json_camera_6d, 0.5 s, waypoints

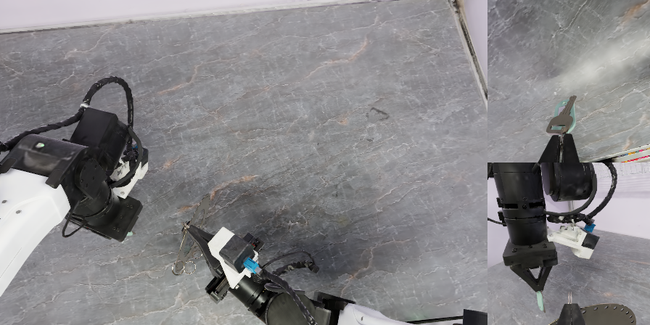R -71 106 562, -77 -61 22, 64 -68 36, 2. L -213 104 643, -2 42 91, 92 36 -15, 2. Camera 741, 0 -33 -94
{"right": {"position": [-0.071, 0.106, 0.562], "rotation": [0.070, -0.415, -0.907, 0.640, -0.679, 0.360], "gripper": 0.002}, "left": {"position": [-0.213, 0.104, 0.643], "rotation": [0.387, -0.833, 0.395, 0.922, 0.359, -0.145], "gripper": 0.002}}

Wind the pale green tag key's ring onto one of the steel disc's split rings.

{"right": {"position": [-0.064, 0.096, 0.570], "rotation": [0.031, -0.428, -0.903, 0.444, -0.804, 0.396], "gripper": 0.000}, "left": {"position": [-0.214, 0.095, 0.692], "rotation": [0.402, -0.844, 0.355, 0.915, 0.379, -0.136], "gripper": 0.000}}
